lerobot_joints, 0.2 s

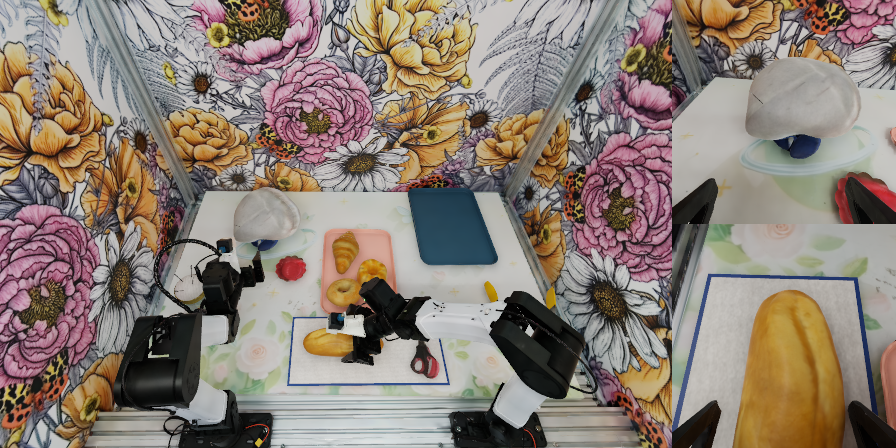R joints 49 98 48 -6 -27 -34, 192 34 41, -2 67 -74, 100 3 0, 93. L joints 3 88 22 50 3 -3, 399 319 120, 96 1 -27, 2 -100 6, 93. Camera -131 53 886, 65 0 -76, 0 -100 -1
{"right_j1.pos": 48.9, "right_j2.pos": 98.2, "right_j3.pos": 47.8, "right_j4.pos": -5.7, "right_j5.pos": -27.4, "right_j6.pos": -33.6, "right_grip.pos": 100, "left_j1.pos": 3.3, "left_j2.pos": 87.8, "left_j3.pos": 22.3, "left_j4.pos": 50.2, "left_j5.pos": 2.7, "left_j6.pos": -2.5, "left_grip.pos": 100}

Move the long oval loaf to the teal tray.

{"right_j1.pos": 48.9, "right_j2.pos": 98.3, "right_j3.pos": 46.2, "right_j4.pos": -3.4, "right_j5.pos": -25.7, "right_j6.pos": -32.2, "right_grip.pos": 95, "left_j1.pos": 3.3, "left_j2.pos": 87.8, "left_j3.pos": 22.3, "left_j4.pos": 50.2, "left_j5.pos": 2.7, "left_j6.pos": -2.5, "left_grip.pos": 100}
